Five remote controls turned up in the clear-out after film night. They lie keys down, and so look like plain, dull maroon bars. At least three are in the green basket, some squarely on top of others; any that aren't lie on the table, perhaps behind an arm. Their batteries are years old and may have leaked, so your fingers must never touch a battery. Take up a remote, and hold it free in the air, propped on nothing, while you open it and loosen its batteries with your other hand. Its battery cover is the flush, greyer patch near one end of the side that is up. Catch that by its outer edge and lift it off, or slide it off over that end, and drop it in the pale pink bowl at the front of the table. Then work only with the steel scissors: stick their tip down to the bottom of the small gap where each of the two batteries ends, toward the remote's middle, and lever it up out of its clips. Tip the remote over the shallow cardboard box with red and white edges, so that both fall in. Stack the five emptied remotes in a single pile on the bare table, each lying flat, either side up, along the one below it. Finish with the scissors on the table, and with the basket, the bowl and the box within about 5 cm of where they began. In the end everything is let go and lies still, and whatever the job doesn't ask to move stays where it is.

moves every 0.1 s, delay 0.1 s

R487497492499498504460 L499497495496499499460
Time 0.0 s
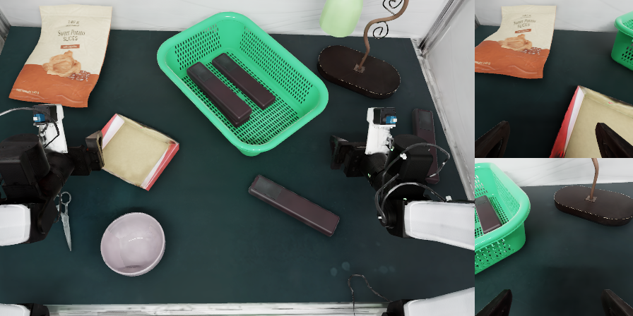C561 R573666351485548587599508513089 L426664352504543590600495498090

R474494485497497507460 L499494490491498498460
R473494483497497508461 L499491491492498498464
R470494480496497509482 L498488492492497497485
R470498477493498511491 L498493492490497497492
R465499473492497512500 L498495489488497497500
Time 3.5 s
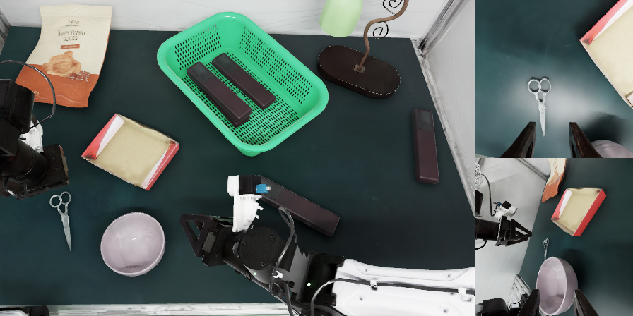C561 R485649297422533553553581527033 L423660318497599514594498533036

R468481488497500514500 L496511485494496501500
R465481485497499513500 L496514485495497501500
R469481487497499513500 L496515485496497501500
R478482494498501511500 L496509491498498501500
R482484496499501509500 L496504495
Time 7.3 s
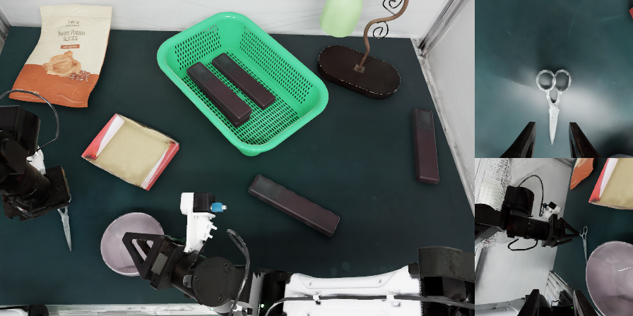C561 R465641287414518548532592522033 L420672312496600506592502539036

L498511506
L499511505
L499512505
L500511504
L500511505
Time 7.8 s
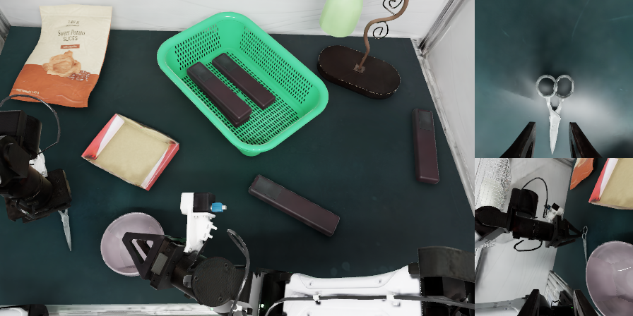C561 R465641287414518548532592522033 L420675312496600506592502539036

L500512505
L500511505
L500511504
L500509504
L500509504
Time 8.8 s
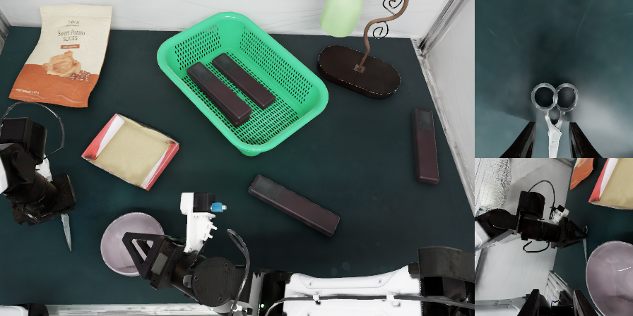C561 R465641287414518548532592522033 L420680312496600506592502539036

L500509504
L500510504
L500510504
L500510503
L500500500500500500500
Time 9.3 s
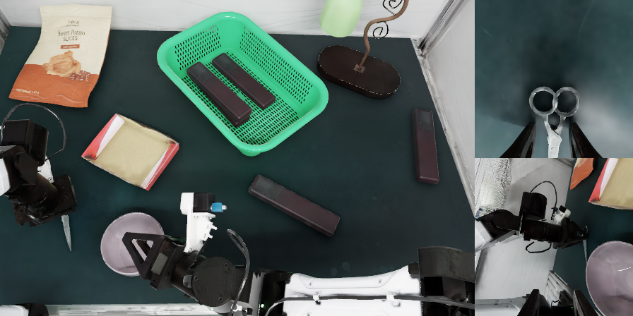C561 R465641287414518548532592522033 L420682312496600506592502539036

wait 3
L500504500
L500507500
L500506500500500500463
L500506500500500500463
L499506499499500500483
L499506499499500500483
L500506499499500500483
L500506499
L500506499
L499506499
L500506499
L500491499
L500476499
L500468500
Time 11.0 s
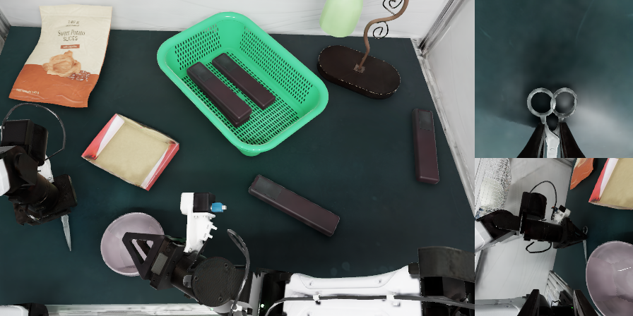C561 R465641287414518548532592522033 L420681312496600506592501539017

L508458505502499498490
L515457505503498496490
L522459502502498494490
L529461501504497490490
L534463501505496486490
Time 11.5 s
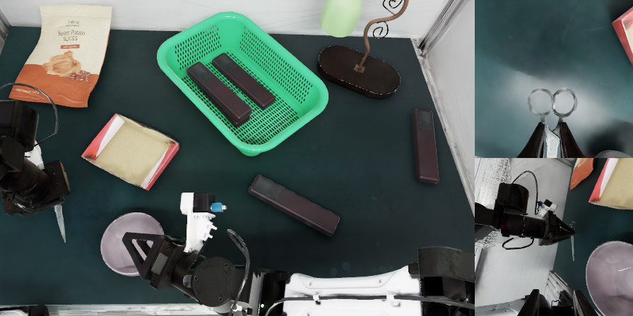C561 R465641287414518548532592522033 L421668313496600509591500541017

L538463502506494484490
R496501503 L540462504507494483490
R492502505 L540464506507495484490
R490502506 L536467506506495485490
R491501507 L531471506505496487490
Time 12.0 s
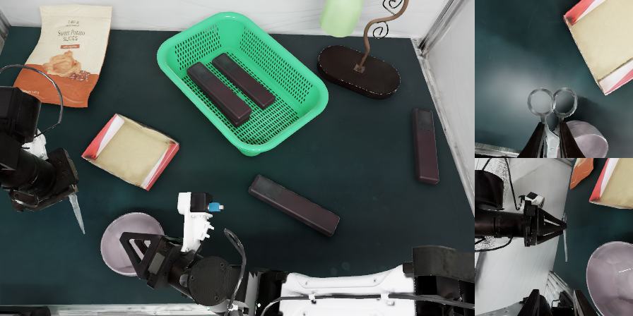C561 R464642287414518548532592522033 L434655314511598518587482546017

R495500506 L523478505504497490490
R495499507501500501500 L520481505504497491490
R496500508 L519482505504498492490
R495500508 L518481506505499492490
R496500508 L517481507505499493490
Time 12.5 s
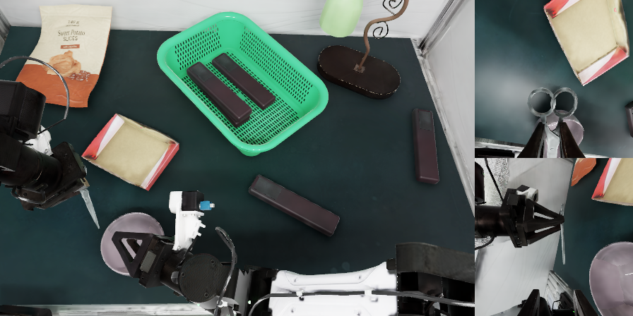C561 R461642288414518547532592522033 L440650314518596520583474550017

R497498507 L516482507505500494490
R497499508 L516482507505500494490
R497499508 L515483507505500494490
R497500508 L514483507505500494490
R499500507 L512485507505501495490
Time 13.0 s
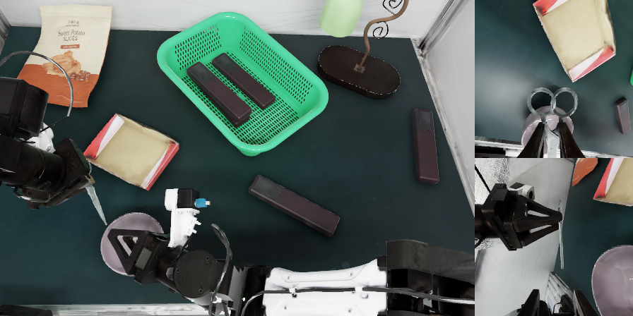C561 R459642289413518547531592522033 L444647314521595523580469551017

R500499506 L511486507504501496490
R501499506 L509488507504502496490
R501500505 L509488507504502496490
R501500506 L508489506504502497490
R501500505 L508489506504502497490
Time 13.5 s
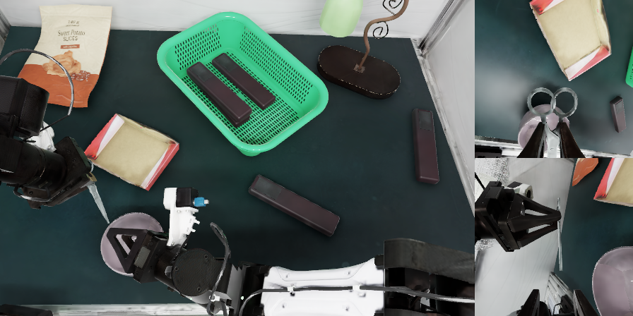C561 R459643290413518547531592522033 L445646314523594524579468552017

R500499503 L507491506503502497490
L505494504502501498490
L503497502
hold
hold
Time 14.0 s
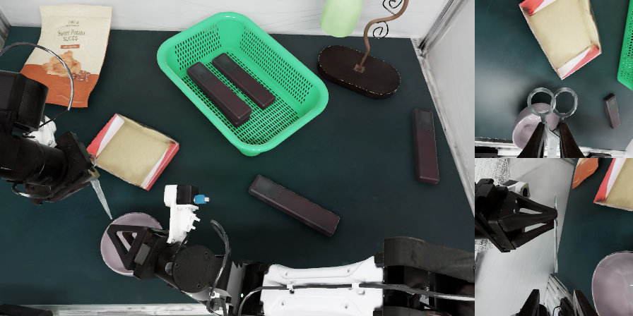C561 R459642291414517548531592523033 L446643315526593526579465550017

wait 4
R493500509
R488500517499500500500
R488500518
R490502517
R492505513
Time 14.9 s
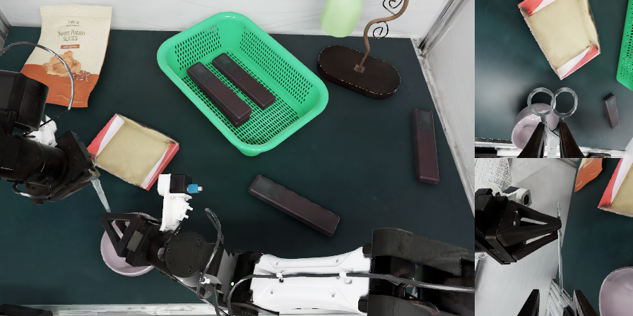C561 R455641296414515549529593523033 L447643316526593526579464550017

R492507512499499497500
R493508511499499497500
R495507509499499497500
R495507507499499497500
R496507507499500497500
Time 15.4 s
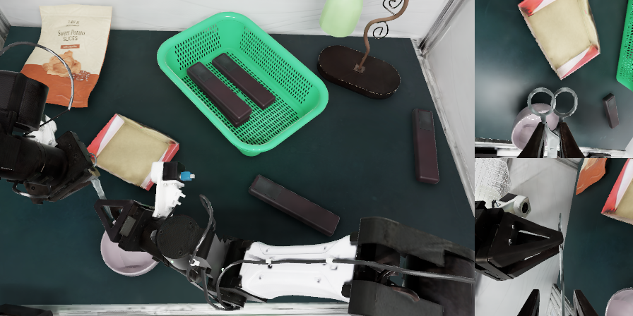C561 R452641301414515548529593523033 L447643316526593526579464550017

R496507507499500497500
R496507507499500497500
R498507506499500497500
R499507503499500497500
R501507501499500497500
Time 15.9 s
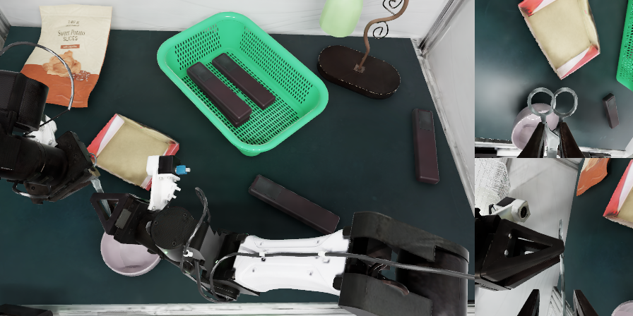C561 R450641303414515548529593522033 L447643316526593526579464550017

R501507500499500497500
R501507500499499497500
R501506500499500497500
R501506501
R501504501
hold
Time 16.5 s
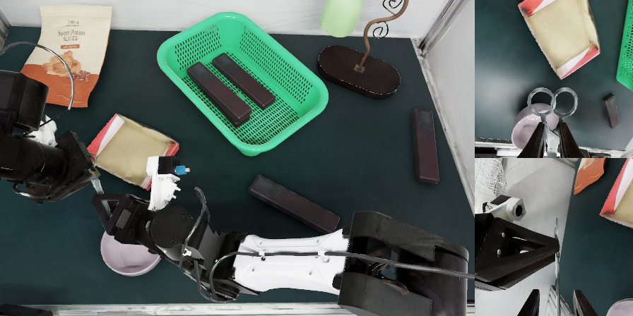C561 R450642303414517548530593522033 L447643316526593526579464550017

hold
hold
hold
hold
R499499500500500500467
R500499500500500500467
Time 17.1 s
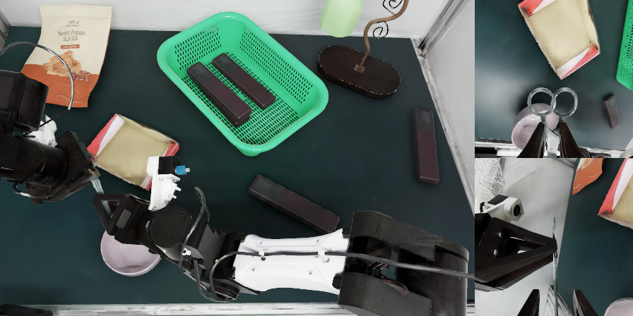C561 R451642303414518548531593521023 L447643316526593526579464550017

R500499500500499500487
hold
hold
hold
hold
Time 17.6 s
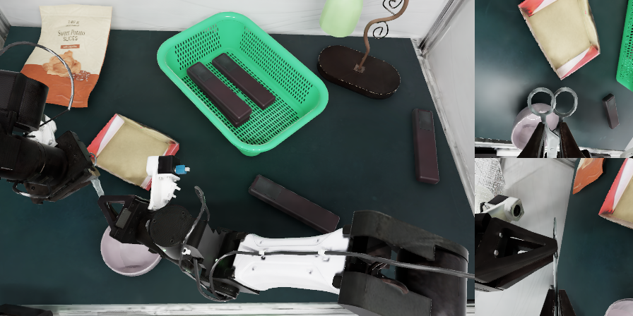C561 R450642303414518548531593521003 L447643316526593526579464550017

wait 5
L500501500500500500519
L500501500500500500519
L500501500500500500517
R499498499
R499497499
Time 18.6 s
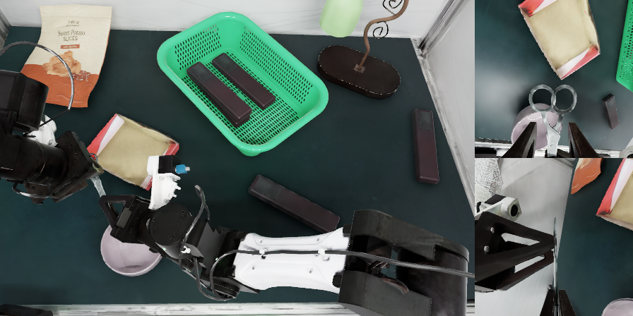C561 R451643304414519548532592521003 L447643316526593526579464550035

R499497499
R499497499
R499497499
R512498501507498497498 L496487495
R525499503512496493498 L491474491
R538501505517494489498 L499470491496500498500
R543497507520493488498 L508474491493499495500
R541494506522491488498 L516492490485498491500
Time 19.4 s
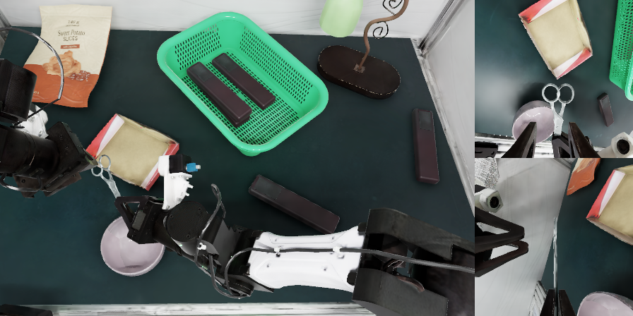C561 R459646305414523547540586531003 L446636317526592529579463549035

R539496503523490488498 L520507491478496488500
R539499502523490487498 L525516494475494486500
R539501501523489486498 L529517497476494485500
R539500501523489486498 L534515500477493484500
R539501501522489485498 L536514502478493483500
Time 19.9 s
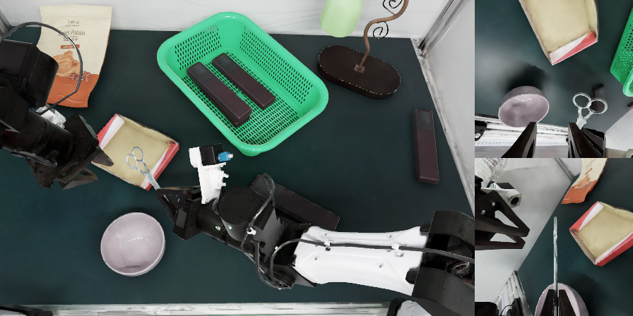C561 R475645309414525545549568555003 L453639317535593508572467561035

R540506500521489484498 L538512504478492483500
R540510499521489483498 L539510505478492483500
R541512498520489482498 L541505507478492483500
R540513498520489482498 L542502508478491482500
R540512498520489482498 L542498508477491482500
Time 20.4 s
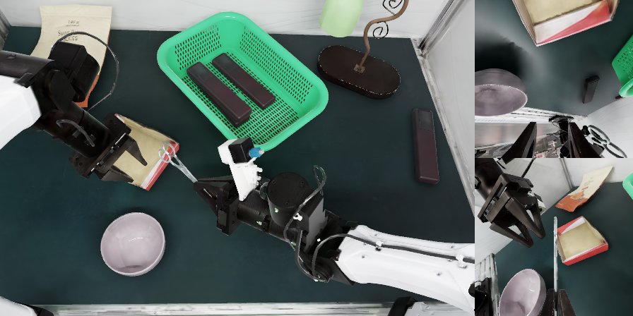C561 R492644313415528545553541574003 L467646320550586488563473573035

R540513497520488482498 L542496507476491483500
R527514494513490486498 L531494502481493487500
R524514492511490487498 L528492500481494488500
R521515492510491488498 L526490498482494489500
R524515493509492489498 L526490500482494489500
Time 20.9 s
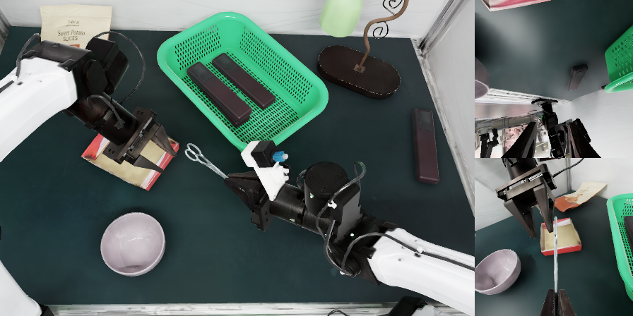C561 R505645315416532545551514585003 L479646325563574478554479582035

R519513494507494491498 L520493497484496491500
R515512493505494492498 L517494496484496492500
R513512492504494493498 L515494496485496493500
R514511493503495494498 L514494496486496494500
R512511493502496495498 L513494495486497494500
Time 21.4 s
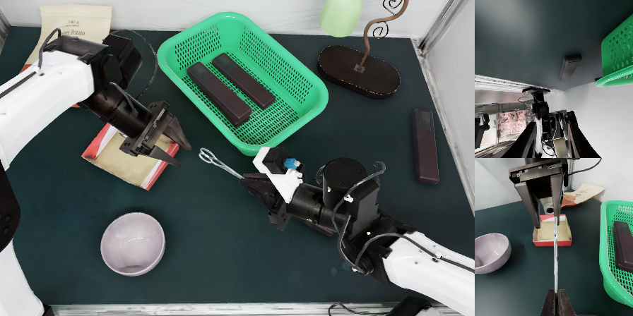C561 R512646316417534545547499588003 L486645327570566473549483586035

R511511493501496495498 L512494496487497494500
R511511493501496495498 L511495496487497494500
R511511494501496495498 L511495495487497495500
R509511493500496496498 L509495495488498496500
R506511492499497497498 L507495495490498496500
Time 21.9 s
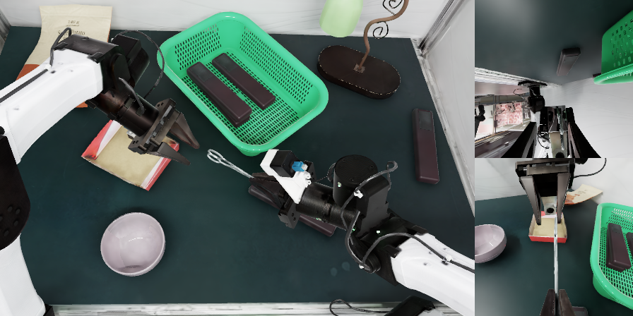C561 R516646317418536545545491589003 L490644328573561470547487587035

R503510491497498498498 L504496494490498497500
R502510491497498499498 L503497493491498498500
R502509492497499499498 L502498493491499498500
R502509492496499499498 L502498493491499498500
R501506494497499499498 L502498494493499498500
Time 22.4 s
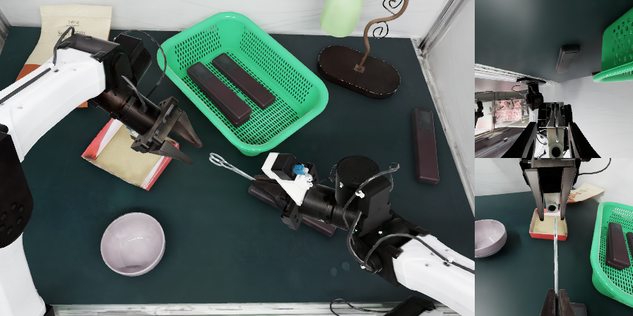C561 R517648316418537544543490590003 L491643328574559469546489588035

R501503497 L501498495495499499500
R500503498 L501498497
R500502499 L500499498
hold
hold
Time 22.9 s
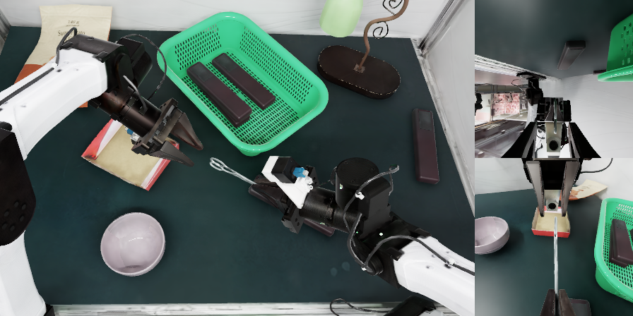C561 R517649315418538542543491590003 L491643327575556466545493589035

hold
L512501496
L522502493
L522502493
L520501494
L516498498504498498500
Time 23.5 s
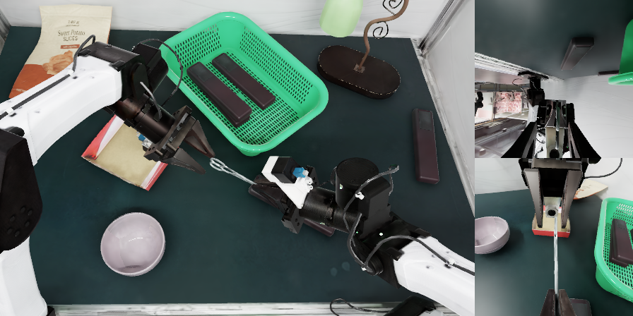C561 R517649315418538542543491590003 L497645323574556463547497588035

L515497498504498498500
L514494498505498498500
L513493498505499498500
L510493499505499498500
L509493500505499498500
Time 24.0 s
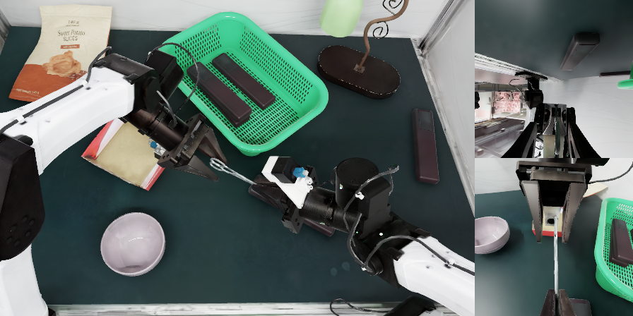C561 R517649315418538542542491590003 L503646321574556463546497589035

L508494500504499498500
L508494499504499498500
L506493500505499498500
L504493500505499498500
L502492502505499498500
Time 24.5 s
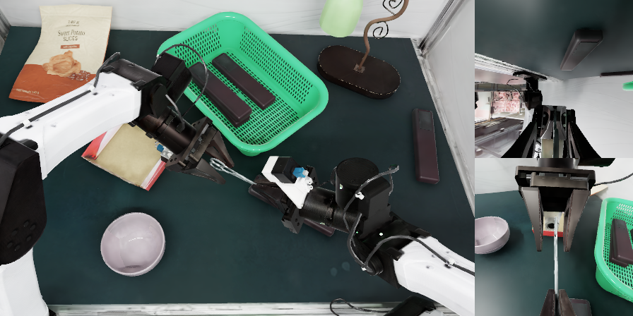C561 R517649315418538542542491590003 L506647320574556463546497589035

L500492502505499498500
L500492502505499498500
L500492502505500498500
L500493502504500499500
L500496502
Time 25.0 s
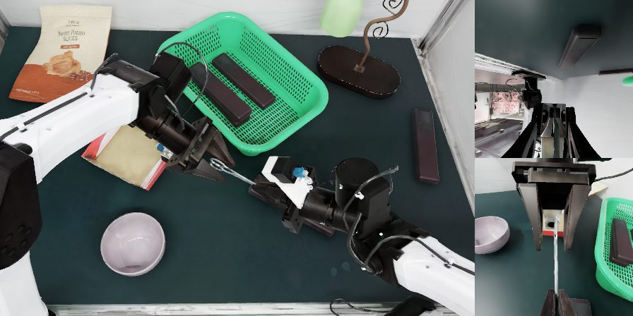C561 R517649315418539542542491590003 L506646320575556465545495589035

hold
hold
hold
L500500501501500500465
L500500501501500500465
L500500501501500500485
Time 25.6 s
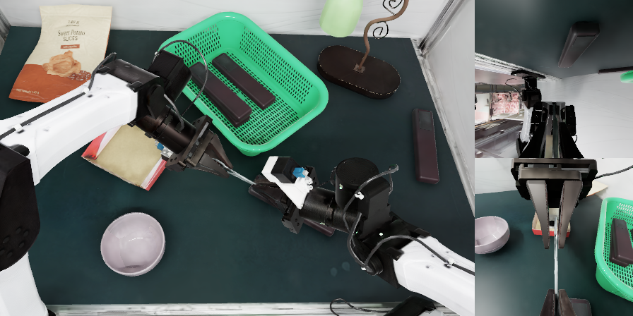C561 R517649315418539542542491590003 L506645320575556466545494589009

hold
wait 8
R500500500500500500534
R500500500500500500534
R500500500500500500523
hold
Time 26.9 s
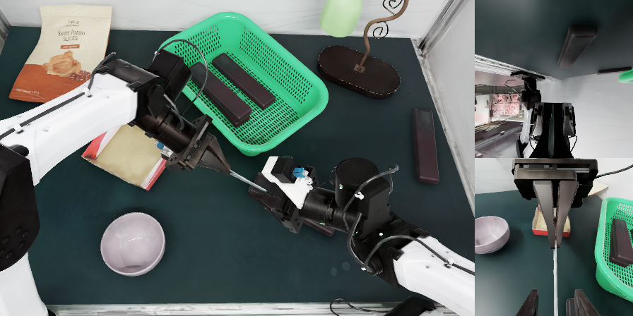C561 R517649315418539542542491590035 L506645320575557466545493589004

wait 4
R511495494 L491493489505502503497
R522490488 L482488479510504506497
R521491487 L483489479510504506497
R524498483 L479489475512505508497
R530510486496499497500 L475496470511505511497
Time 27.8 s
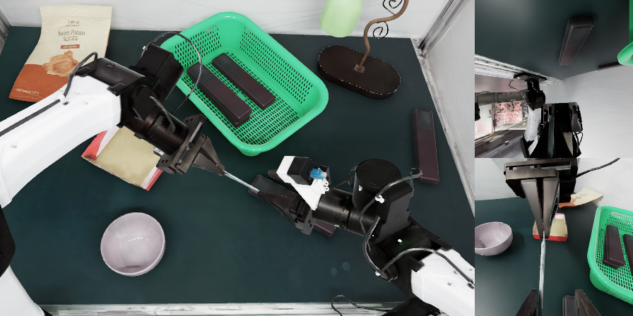C561 R521643313417534543543490590036 L503640317574560471546485587004

R534514489495501496500 L473502468508505512497
R532514493495503493527 L470498464509505513497
R522516487492500490527 L471495468513505512497
R517517487491499489515 L474497472513504511497
R520514490490501488500 L473495472514504511497
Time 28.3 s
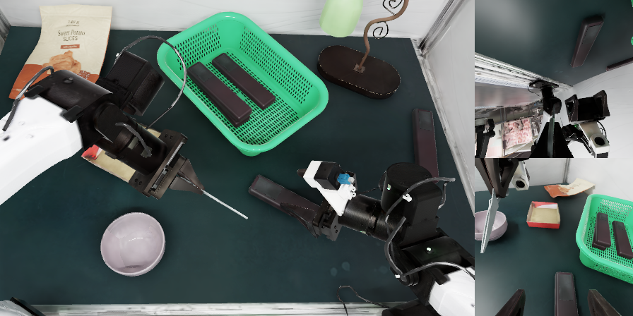C561 R532645311421539547546490588062 L494634306567571478552475582004

R524512493490502487500 L472495473514504512497
R524513494490502487500 L473498476513503512497
R528517494489501486500 L472496475513503511497
R531521494487501486500 L471496474514503511497
R531522494486501487500 L472497475513502511497
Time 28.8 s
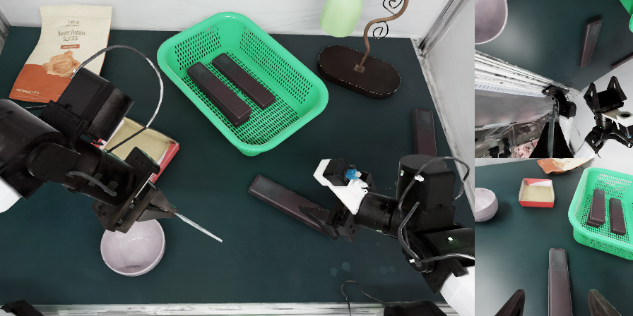C561 R543648311431556546550491586063 L484627293560580492559463572004

R526520492487499490500 L472496476514502511497
R521516491488497492500 L474498479513501511497
R518511492491497494500 L476500483511500510497
R514507492492497496500 L479501487509499509497
R508504491495497498500 L486505495505498508497
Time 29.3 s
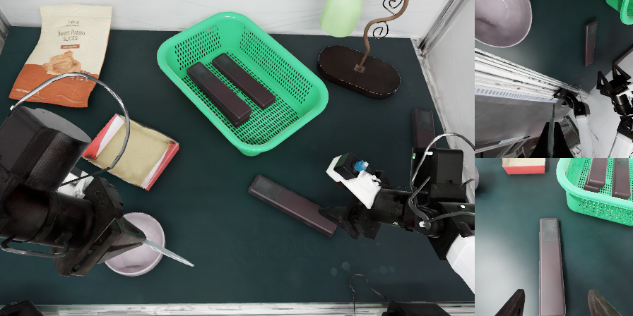C561 R554656311440570538552499585063 L475621282555583506564453560004

R503501492496497499500 L489506497504498508497
R499499493497497500500 L491505498504498507497
R498498494498498500500 L491503498504498506497
R498498495 L491502499504497504497
R499498495 L492502500504497504497
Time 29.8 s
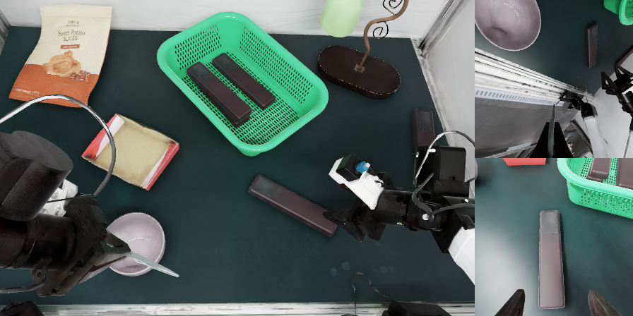C561 R555657310441572535551500586063 L471620278551585511567452556004

R499498496 L493502500503498504497
R499497497 L494502500503498505497
R499498498 L495502501503498504497
R499498499 L497502503502498504497
L499502506502497503497
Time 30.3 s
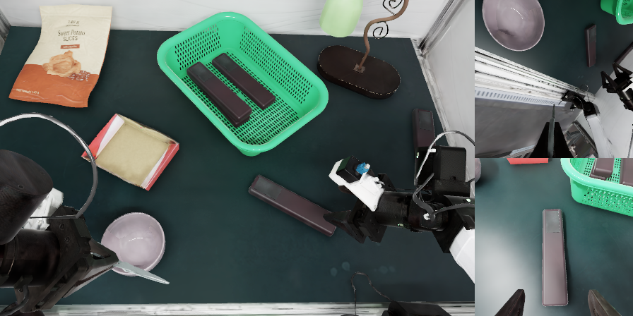C561 R555657309441573534551501586063 L468619275551585515568450554004

L500502507501497503497
L501502507501497502497
L501501507501498502497
L501501507
L502501506
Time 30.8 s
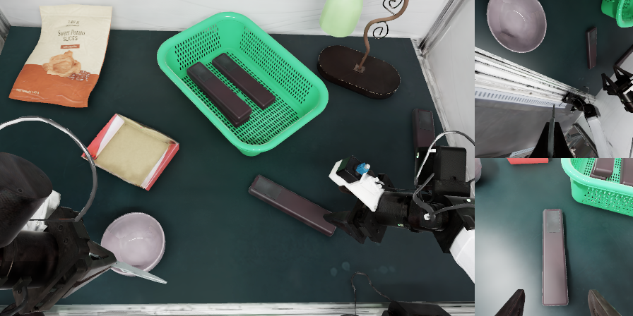C561 R555657309441573534550501586063 L467619275549585516568451554004

L502501505
L502499504
L502498502
L502498502
L502497501
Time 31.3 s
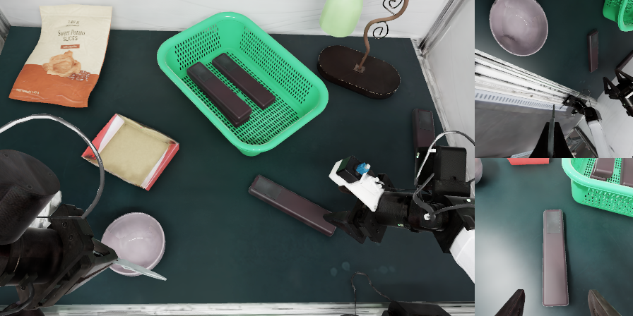C561 R555656309440573534550501586063 L467620276547587517568452555004

L501498501
hold
hold
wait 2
R495511503
R491521505500499500500
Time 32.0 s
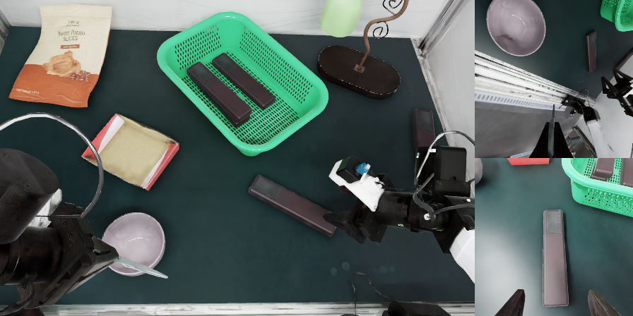C561 R555656309440573534550501586063 L467620277548586517568451555004

R488535506
R490544504
R493542505498501499500
R497527507
R500523507502502499500
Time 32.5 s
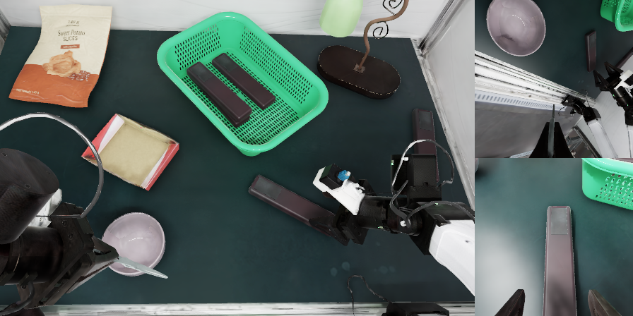C561 R550667311438572530547503588063 L467620277548586517568451555004

R502522504502503499500
R502526500
R502524498498502498500
R502520499
R502519498
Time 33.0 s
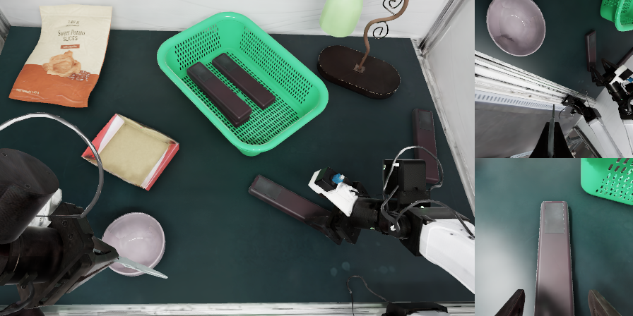C561 R550673313437571533547501588063 L467620277548586517568451555004

R502520495498502498500
R502520494498502498500
R502520494498502498500
R503517495498502498500
R503514495497502498500
